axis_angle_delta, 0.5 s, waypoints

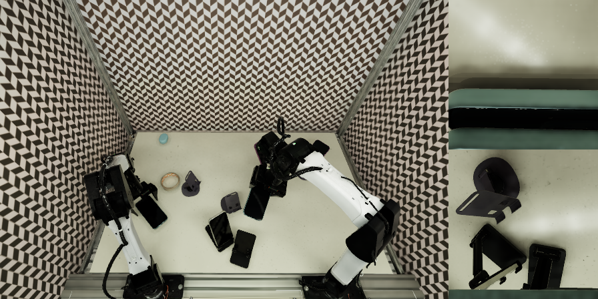R 268 -65 215, 6 27 -96, -28 -92 -28, 71. L 294 397 25, -27 -26 -93, 71 -70 -1, 93. Camera -112 63 905, 63 0 -78, 0 -100 0

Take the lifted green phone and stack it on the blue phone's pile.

right gripper: 5.6
left position: -4.7 -12.8 12.1; rotation: 0.31 -0.77 -0.56 34.0; gripper: 9.4
